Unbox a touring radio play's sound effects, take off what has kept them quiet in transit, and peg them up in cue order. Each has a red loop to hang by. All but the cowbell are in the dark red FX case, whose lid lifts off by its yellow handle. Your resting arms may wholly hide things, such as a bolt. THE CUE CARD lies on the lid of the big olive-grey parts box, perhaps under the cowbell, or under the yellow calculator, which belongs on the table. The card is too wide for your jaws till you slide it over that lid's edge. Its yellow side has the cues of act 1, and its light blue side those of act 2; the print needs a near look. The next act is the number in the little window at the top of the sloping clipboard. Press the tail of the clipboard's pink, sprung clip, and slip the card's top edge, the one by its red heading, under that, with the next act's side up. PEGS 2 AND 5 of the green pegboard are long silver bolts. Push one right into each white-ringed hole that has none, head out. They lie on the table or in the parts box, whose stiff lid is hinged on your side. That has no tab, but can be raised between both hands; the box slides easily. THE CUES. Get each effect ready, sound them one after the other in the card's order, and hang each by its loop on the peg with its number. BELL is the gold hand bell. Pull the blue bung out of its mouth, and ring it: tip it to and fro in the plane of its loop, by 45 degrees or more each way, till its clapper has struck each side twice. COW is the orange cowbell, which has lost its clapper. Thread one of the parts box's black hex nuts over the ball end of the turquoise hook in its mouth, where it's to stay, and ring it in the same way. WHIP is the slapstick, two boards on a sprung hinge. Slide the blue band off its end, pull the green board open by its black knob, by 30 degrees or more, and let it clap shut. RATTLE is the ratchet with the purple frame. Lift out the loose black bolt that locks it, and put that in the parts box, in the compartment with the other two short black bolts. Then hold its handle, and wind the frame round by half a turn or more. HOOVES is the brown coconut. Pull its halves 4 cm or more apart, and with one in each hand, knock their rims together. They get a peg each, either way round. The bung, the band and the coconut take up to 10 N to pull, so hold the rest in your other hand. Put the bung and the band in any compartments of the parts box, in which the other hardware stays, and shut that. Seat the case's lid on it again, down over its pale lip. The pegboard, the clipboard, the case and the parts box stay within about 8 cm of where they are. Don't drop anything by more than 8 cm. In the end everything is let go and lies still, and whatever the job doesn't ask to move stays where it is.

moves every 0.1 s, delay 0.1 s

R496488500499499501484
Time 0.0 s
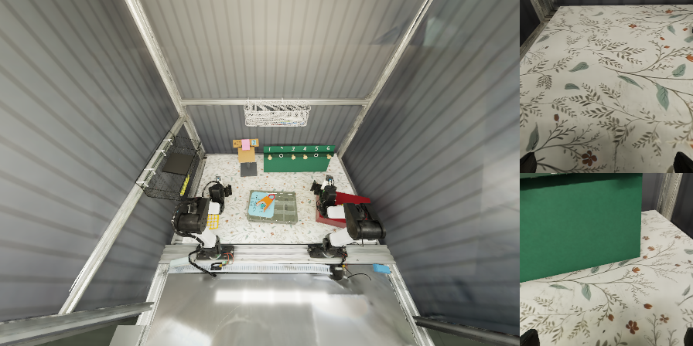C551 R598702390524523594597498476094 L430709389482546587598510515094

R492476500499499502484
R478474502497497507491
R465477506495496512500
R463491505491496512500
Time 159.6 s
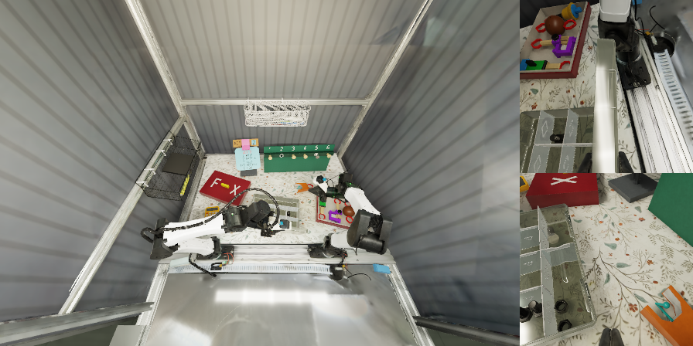C551 R567689364418542540543497590000 L523666304581559500483523404016

L500511511511494500490
L500510514509494500490
L499510515508494500534
L499510515508494500534
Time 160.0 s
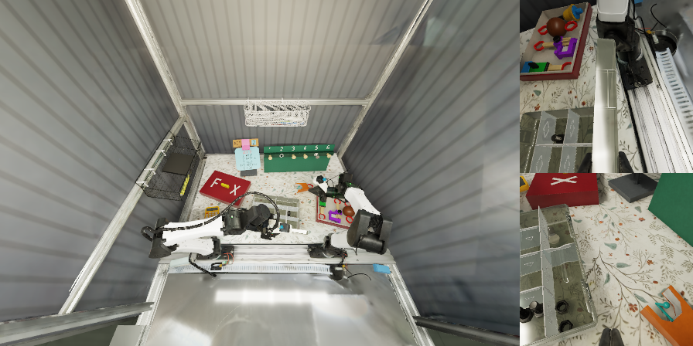C551 R567689364418542540543497590000 L523667303581559503483528405023

L500508514507495500527
L500506509503496500500
L499507507501497501500
L498508504500497502500
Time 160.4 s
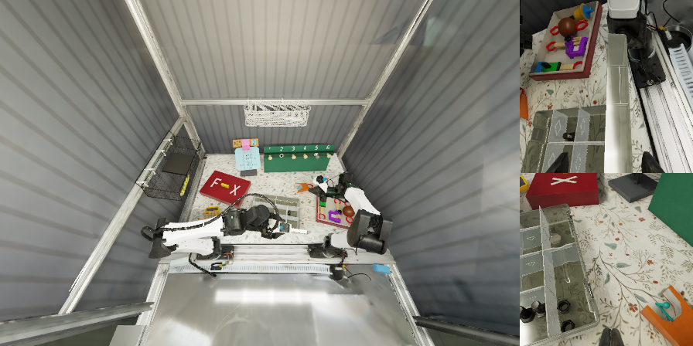C551 R567689364418542540543497590000 L524667305582557508486534407050

L498508503499498502500
L497508502499498502500
L497509501499499503500
L497509501498499503500
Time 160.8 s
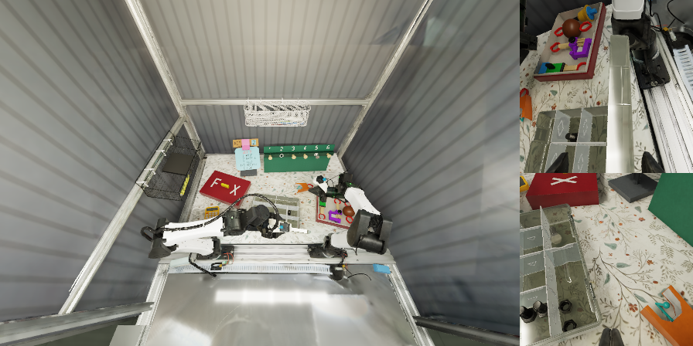C551 R567689364418542540543497590000 L524667306582556510487535407050

L497509501498499503500
L497509501498499503500
L497509501498499503500
L497509501498499503500
L497509501498499503500
L497509501498499503500
L497509501498499504500
L497509501498499503500
L497509501498499503500
L497509501498499504500
L496502498498499504500
L496495496498499504500
L496484492498499504500
L496473488498499503500
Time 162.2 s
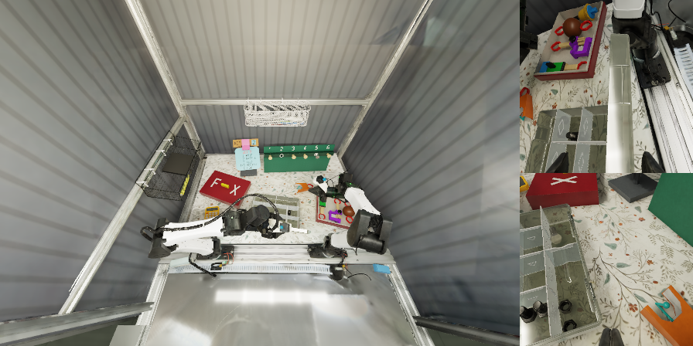C551 R567689364418542540543497590000 L523667306581557511487535407050

L496461488497499501500
L498448490496499498500
L496453507493496501500
L492465522490493506500
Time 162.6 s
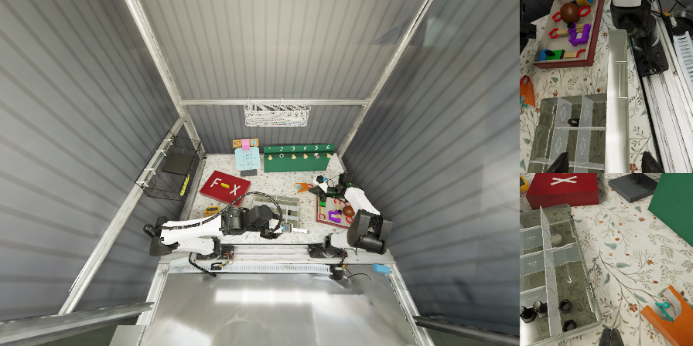C551 R567689364418542540543497590000 L522662305575564513487535407050

L491478520490494506500
L489487520489496508500
L488488518487497508500
L492484515489498505500
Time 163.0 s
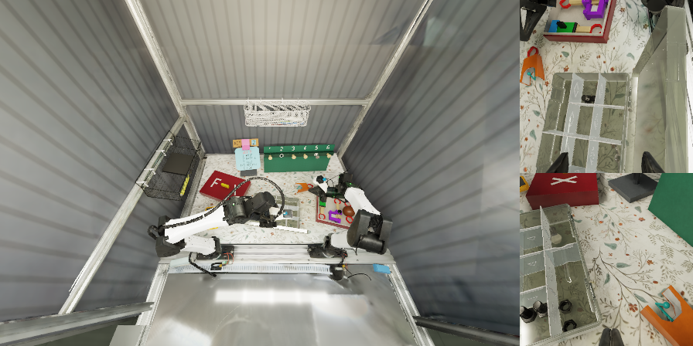C551 R567689364418542540543497590000 L517661318562576517495525403050

L492487517489497505472
L492492516489498506472
L494491516490498505485
L494496519490497505500
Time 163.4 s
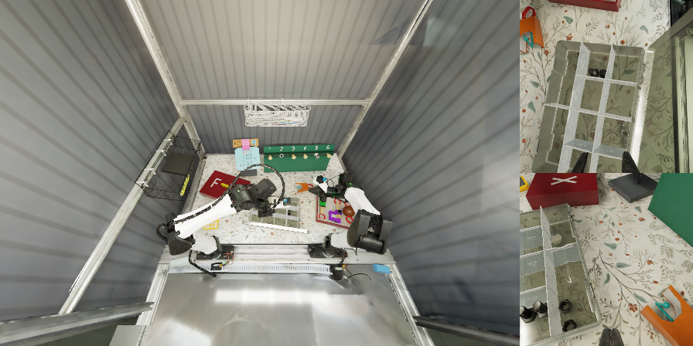C551 R567689364418542540543497590000 L514663327551584516500518402023

L494500517490498505500
L496500517490497505500
L497505518490497505500
L498508518491497504500
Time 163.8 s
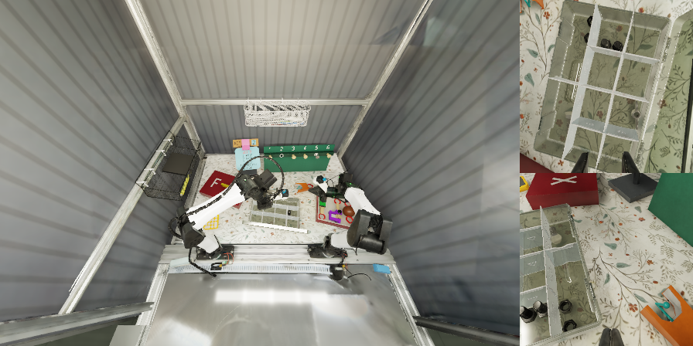C551 R567689364418542540543497590000 L510669336538592511506510401023

L497511520491496505500
L501502512494498501500
L503502513494498500500
L502505515495497501500
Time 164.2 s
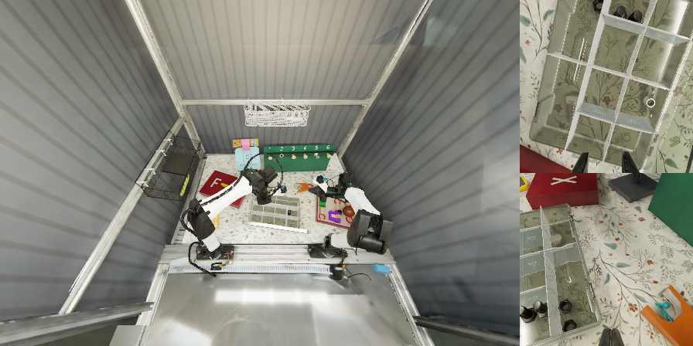C551 R567689364418542540543497590000 L506678343526596505511502401023

L500512522494495503500
L502507516495496501500
L502508515496496502500
L503505514497497501500
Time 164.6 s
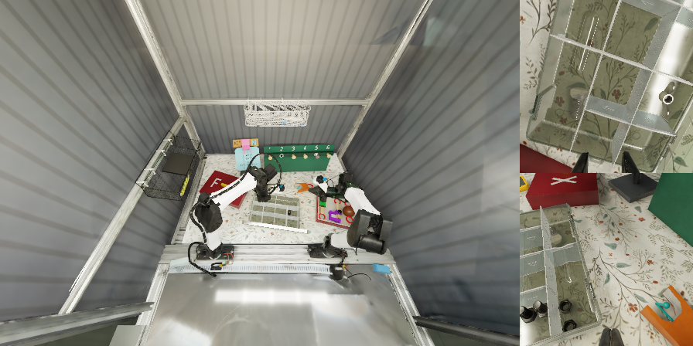C551 R567689364418542540543497590000 L503687350516599500517497401023

L503506517497496501500
L502507516497496501500
L504500511498497499500
L506496508499498498500
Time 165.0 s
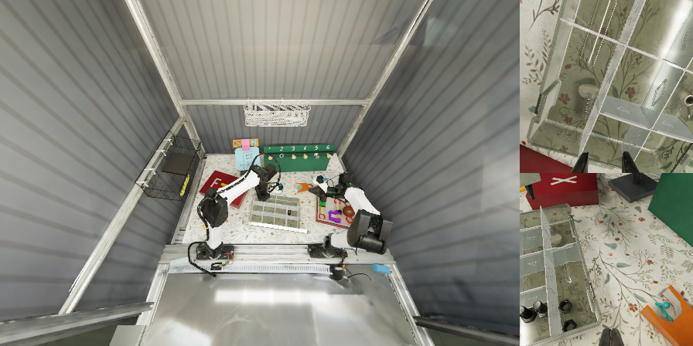C551 R567689364418542540543497590000 L502694355510599497521495402023

L507494507499498498500
L507495507499498498500
L506495507498498498500
L506495505498498497500
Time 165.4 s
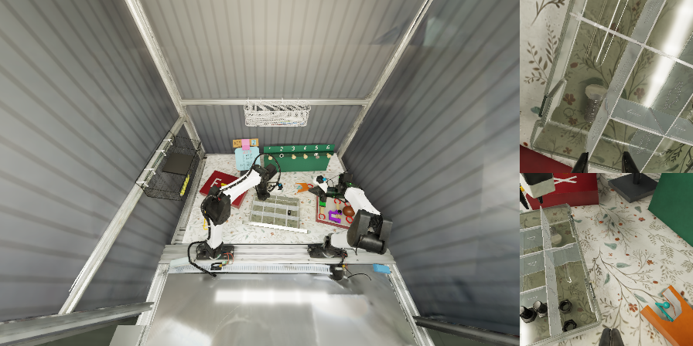C551 R567689364418542540543497590000 L501696357507600496522495403023

L507493505499498497500
L507493505499498497500
L508493505499498497500
L508491504497477497500
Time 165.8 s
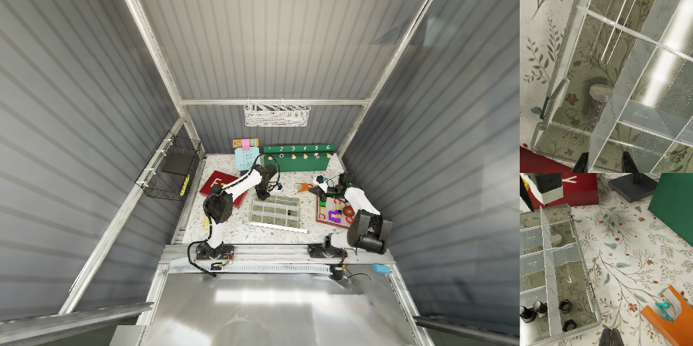C551 R567689364418542540543497590000 L501698358505600495523494403023

L508489502496456497500
L508487500495438497500
L508487500494429497500
L508487500493424496500
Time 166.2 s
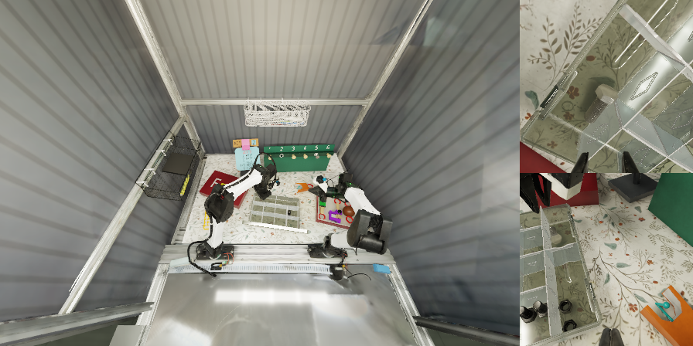C551 R567689364418542540543497590000 L501699359505600495556493417023

L508487499493422496500
L508487499493420496500
L509487499493420496500
L509487499493419496500
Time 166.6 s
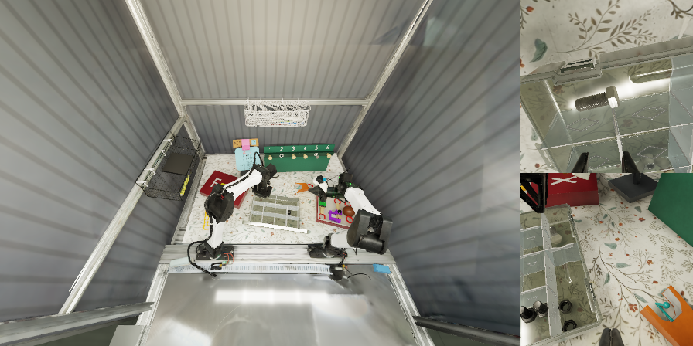C551 R567689364418542540543497590000 L501699360506600496597493475023

L509487499493419496500
L509487499493419496500
L509487499493420496500
L509487499493420496500
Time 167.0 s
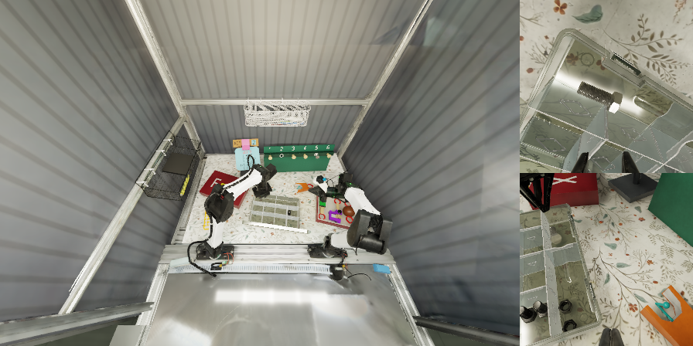C551 R567689364418542540543497590000 L502699360507600497588496547023

L509487498493420496500
L510487499494441495500
L510487498496462495500
L509487499497479495500
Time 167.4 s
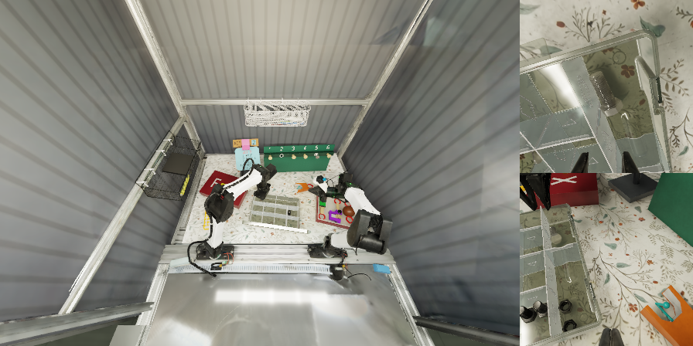C551 R567689364418542540543497590000 L501699361506600499538499593023

L509487498498488495500
L509487498498493495500
L509487498499495495500
L507489498499497496500
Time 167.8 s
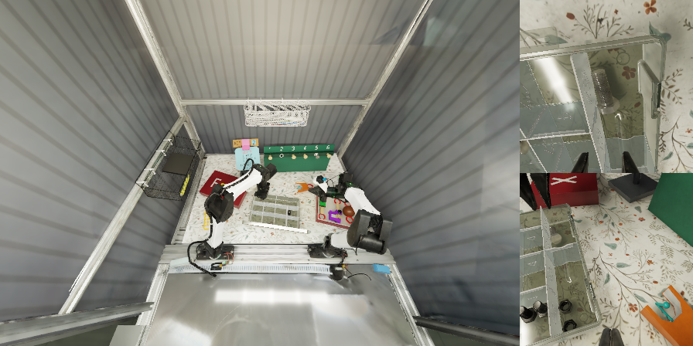C551 R567689364418542540543497590000 L502698362507600500530498596023

L504493496498498497500
L502496496
L501497497
L500498498
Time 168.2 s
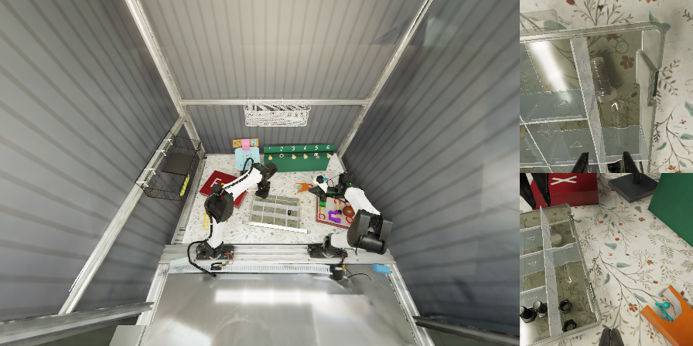C551 R567689364418542540543497590000 L504696361510599498527499596023

L500498499
hold
hold
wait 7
L500498500503521500540
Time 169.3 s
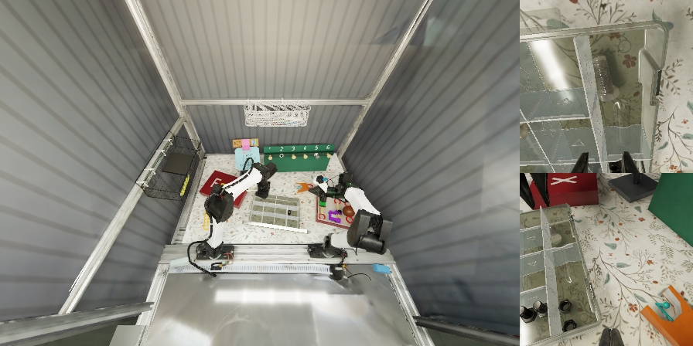C551 R567689364418542540543497590000 L504696361510599498527499596023

L500498500505541499540
L500498500507558499523
L500498501507566499500
L500498500508570499500
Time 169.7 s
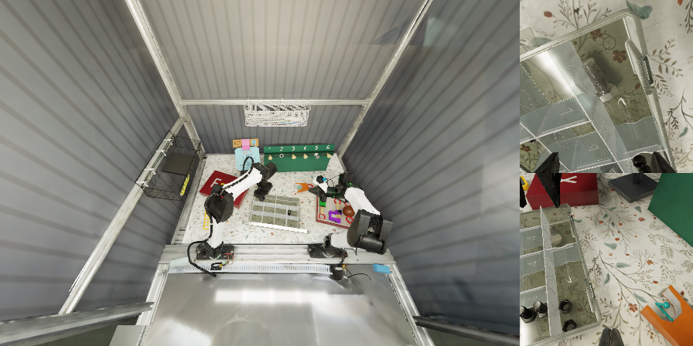C551 R567689364418542540543497590000 L504696361511599497565495576063

L500498501508572498500
L500499501508574498500
L500499501508574498500
L498507502500553500500
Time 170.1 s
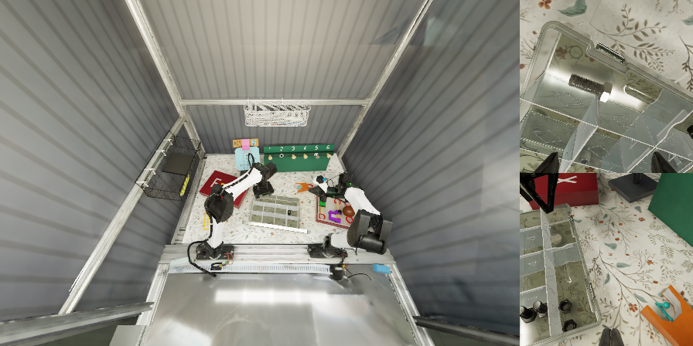C551 R567689364418542540543497590000 L504696360511599495598490517063

L496515503492531502500
L495525505484513506500
L491537505478503509500
L489538500478499510500
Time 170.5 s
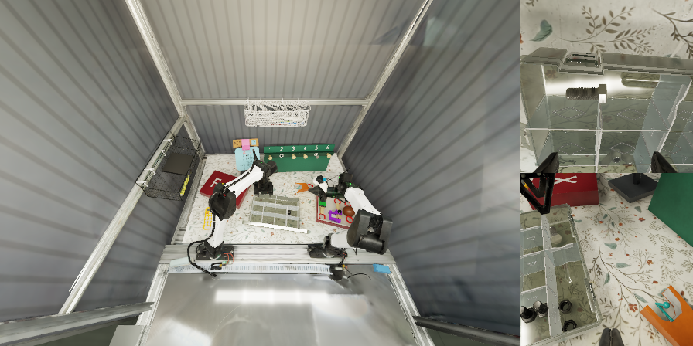C551 R567689364418542540543497590000 L504697362509599488599491494063

L489532496479498509500
L492519494486498506500
L495511494490499504500
L495519493493499503500
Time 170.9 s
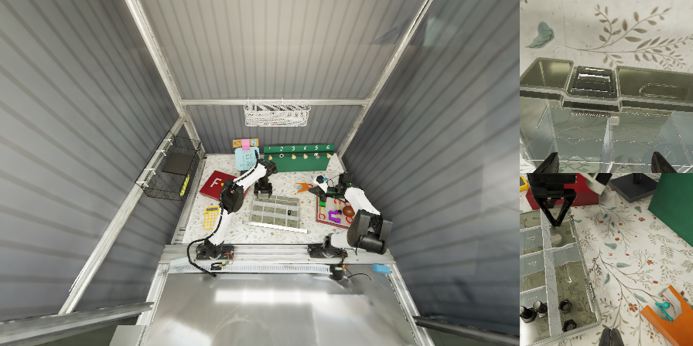C551 R567689364418542540543497590000 L502704363503596474600496497063

L496528495494500503500
L496531496495500503500
L497533497496500502500
L498533498497499502500
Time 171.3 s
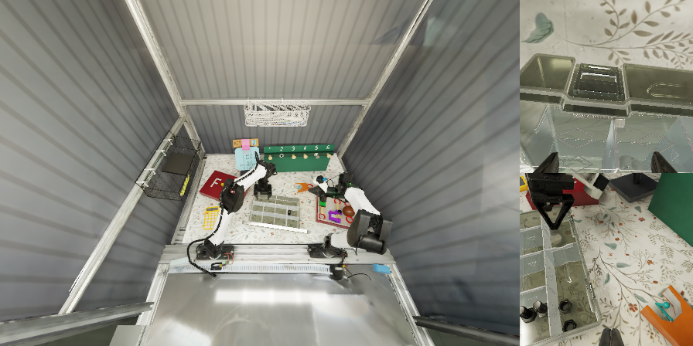C551 R567689364418542540543497590000 L501707362502596471600497497063

L498532498497499502500
L499528499497499501500
L499525499497499501500
L498525498497499502500
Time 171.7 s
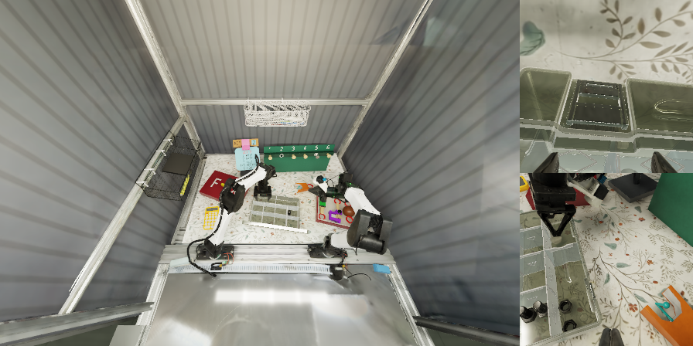C551 R567689364418542540543497590000 L501712362502596472600497497063

L497526496496499502500
L497526496496499502500
L497525496496500502500
L497522496496499502500
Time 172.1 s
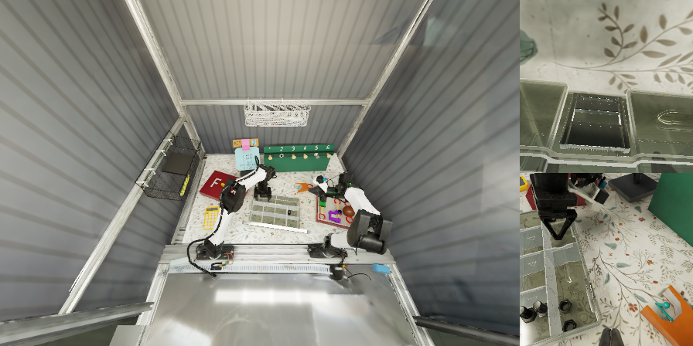C551 R567689364418542540543497590000 L501715362502596472600497497063

L497520496496499502500
L497518495496499503500
L497517496496499503500
L497517495496499503500
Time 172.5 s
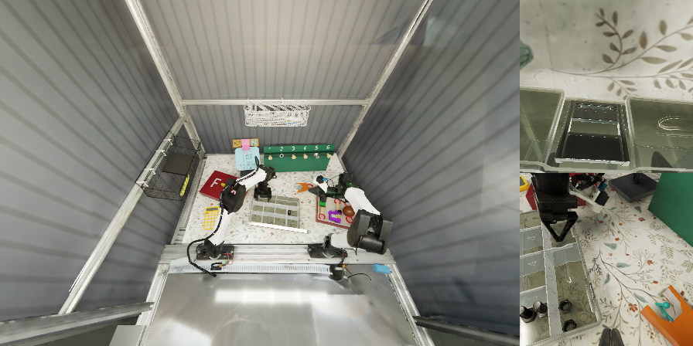C551 R567689364418542540543497590000 L501715362503596472600496497063

L497517495496500503500
L497515495496500502460
L497510497497500502460
L499504498498500501460
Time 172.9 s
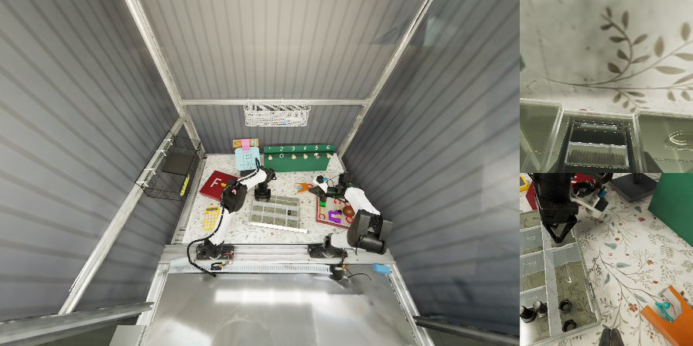C551 R567689364418542540543497590000 L501718361501595470600498497048

L499504499499500501460
L499504499499500501460
L499504499
L499504499
L499504499
L499504499
L499504499
L499504499
L499504499
L499504499
L499504499
L499504499
L499504499
L499504499
L499504499
L499501500501501501490
L500499501503502501490
L501499504509506500490
L502499508515509499490
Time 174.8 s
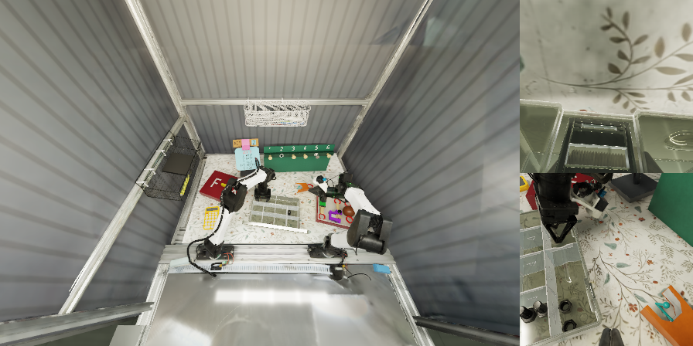C551 R567689364418542540543497590000 L501718361501595470600497497048

L501498507514508499490
L503499511517509500490
L504499514519509500490
L504501514518508500490
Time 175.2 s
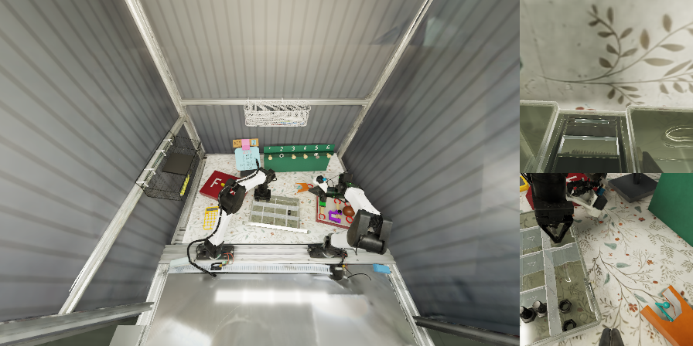C551 R567689364418542540543497590000 L501718361501597478599497490048

L504504514516506500490
L504504513512503500490
L503504513510502500490
L503504513509501500490
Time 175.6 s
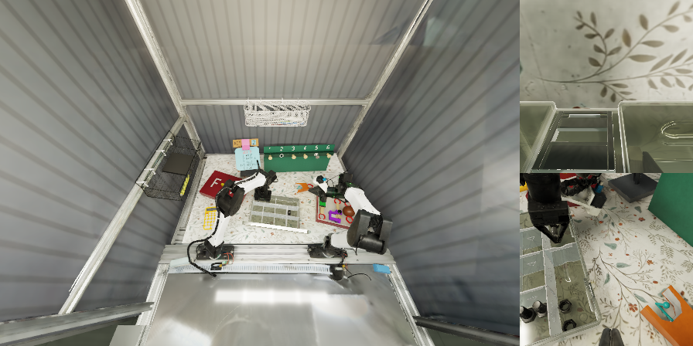C551 R567689364418542540543497590000 L501718361501599485599497484048

L503504513509501500490
L503504512509501500490
L503504512509501500490
L503504512509501500490
L503504512508501500490
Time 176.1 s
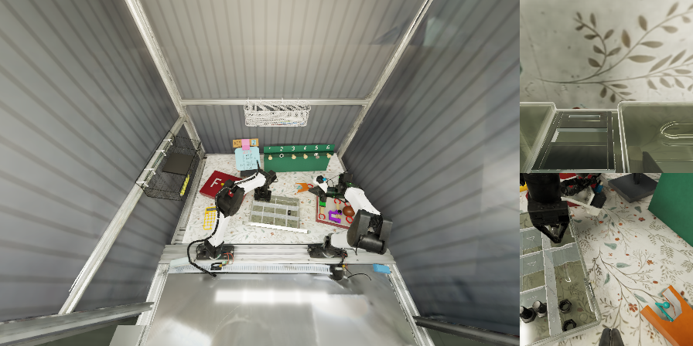C551 R567689364418542540543497590000 L501718361501599486599497484048

L503504512508501500490
L503504512508501501490
L503504512508501501490
L503504512508501501490
L503504512508501500490
L502498509508501500490
L501492506508501501490
L501492508508501501490
L502492509508501501490
L502492511508501500490
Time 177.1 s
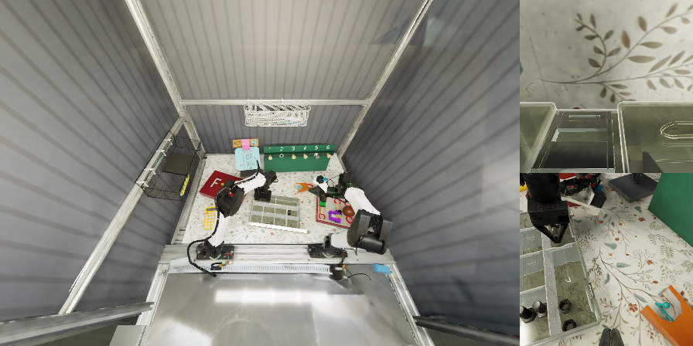C551 R567689364418542540543497590000 L501718361501599487599497484048

L503492512508501500490
L503493512508501500490
L503494512508501500490
L503497512508501500490
L503499512508501500490
L503499512508501500490
L503499512508501500490
L503499512508501500490
L503499512508501500490
L503499512507501500490
L503499512507501500490
L503499512507501500490
L503499512507501500490
L503499512507501500490
L503499512507501500490
L503499512507501500490
L503499512507501500490
L503499512507501500490
L503493509507501500490
L503486506507501500490
L506482505507501500490
L509478503507501500490
L516478503506501500490
L522478502505500498490
L526480503504500498490
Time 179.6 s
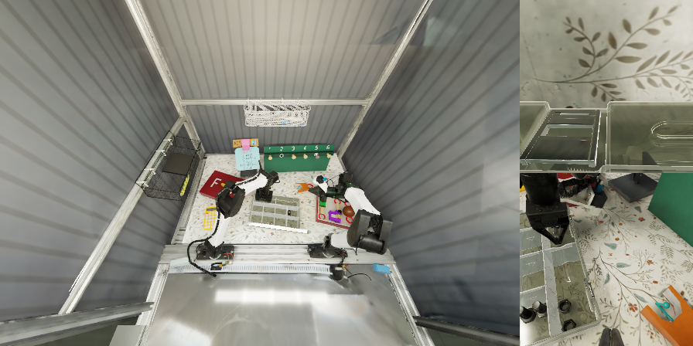C551 R567689364418542540543497590000 L505717361499600491598499482048

L523482503503499498490
L515482503503498499490
L508482503502498499490
L503481503502498499490
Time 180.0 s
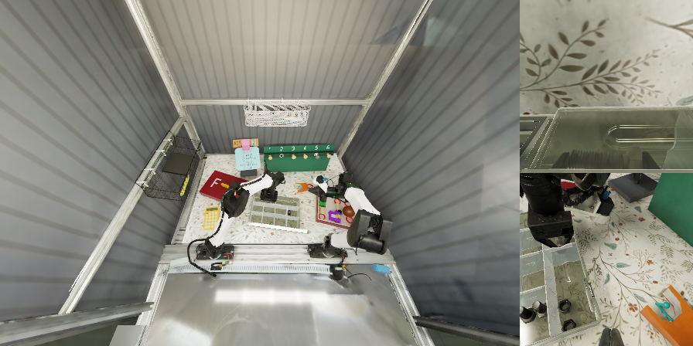C551 R567689364418542540543497590000 L511717361499600491598500481048

L502486504503499498490
L502490503503499498490
L502493503503499498490
L501493502503499498490
